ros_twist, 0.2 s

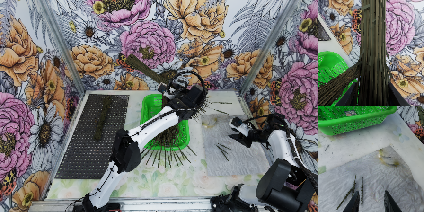R 283 -344 162, 56 47 -68, 79 -56 26, 37. L 457 -47 308, 93 31 -20, 35 -56 75, 46. Camera -134 60 865, 65 -5 -76, -6 -100 2

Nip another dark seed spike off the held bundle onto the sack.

right_twist: {linear: {x: 0.132, y: -0.041, z: 0.142}, angular: {x: -0.38, y: -0.04, z: 0.42}}
right_gripper: {position: 0.038}
left_twist: {linear: {x: -0.005, y: -0.005, z: -0.002}, angular: {x: 0.00, y: 0.00, z: 0.00}}
left_gripper: {position: 0.004}
